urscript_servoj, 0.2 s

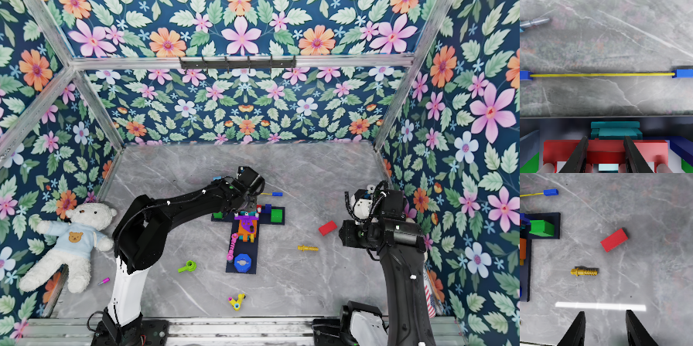R joints -13 54 53 -64 -17 -5, 218 -305 179, 45 18 -88, -1 -98 -21, 37. L joints -43 122 92 -34 -17 -35, 403 -2 61, 50 -7 -86, -8 -100 3, 33. Camera -119 -67 883, 62 1 -78, 0 -100 -1
servoj([-0.2190, 0.9391, 0.9330, -1.1151, -0.2882, -0.0900]) # right
rq_move(153) # right
servoj([-0.7497, 2.1270, 1.6001, -0.5894, -0.2988, -0.6141]) # left
rq_move(164) # left

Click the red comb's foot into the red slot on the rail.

rq_move(152) # right
servoj([-0.7777, 2.1553, 1.6548, -0.6080, -0.3139, -0.6310]) # left
rq_move(193) # left
